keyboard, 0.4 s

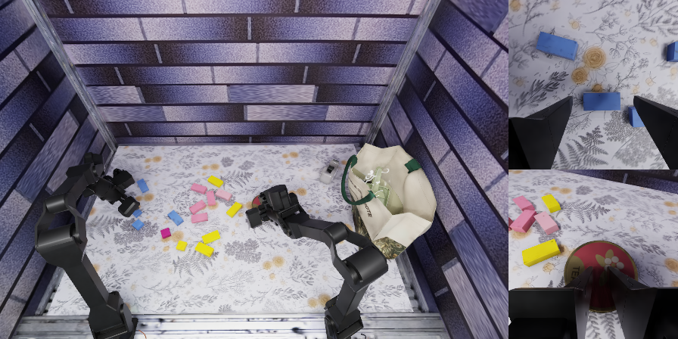R 43 834 517, -32 65 69, 91 0 42, 17. L -454 830 529, 22 94 25, 77 -2 -64, 75. Camera 888, 0 77 64, 100 0 0

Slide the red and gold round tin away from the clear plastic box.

R> a13 f1 s18 q3
